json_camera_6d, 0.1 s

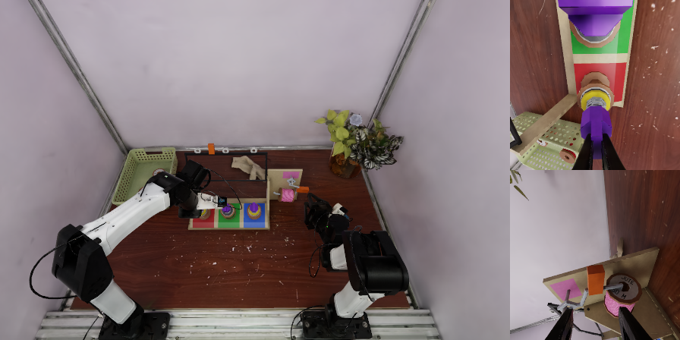R 199 113 906, -27 -63 73, -15 77 62, 42. L -204 128 860, 2 33 94, 0 94 -33, 8. Camera 900, -1 -63 -77
{"right": {"position": [0.199, 0.113, 0.906], "rotation": [0.951, -0.053, 0.305, -0.155, 0.772, 0.616], "gripper": 0.042}, "left": {"position": [-0.204, 0.128, 0.860], "rotation": [1.000, -0.006, -0.014, 0.001, 0.943, -0.333], "gripper": 0.008}}

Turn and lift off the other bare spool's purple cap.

{"right": {"position": [0.199, 0.112, 0.906], "rotation": [0.951, -0.054, 0.304, -0.153, 0.771, 0.618], "gripper": 0.042}, "left": {"position": [-0.202, 0.127, 0.854], "rotation": [1.000, 0.000, -0.014, -0.004, 0.943, -0.333], "gripper": 0.000}}
